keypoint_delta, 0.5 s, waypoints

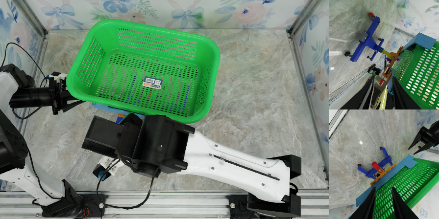R -81 542 172, -23 85 47, -66 -49 57, 34. L -271 652 330, 93 31 22, 19 -89 42, 38. Camera 844, -1 92 39, 100 1 0

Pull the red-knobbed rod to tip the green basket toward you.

R480565487545485534510503504 L500500500499504498501496502
